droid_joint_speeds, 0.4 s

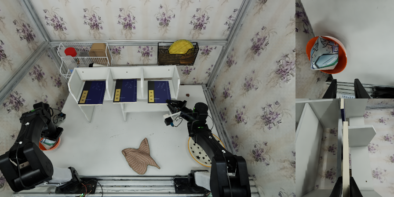R joints 0 72 35 34 -47 -90, 352 -174 260, 67 75 -2, 4 -1 100, 9. L joints 27 80 63 -65 -11 40, 212 450 123, 3 23 -97, -20 -95 -24, 25. Camera -138 -65 864, 65 0 -76, 0 -100 0

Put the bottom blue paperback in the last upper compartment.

[0.01, 0.15, 0.08, 0.05, 0.01, 0.00, 1.00, 0.00, 0.00, 0.00, 0.00, 0.00, 0.00, 0.71]
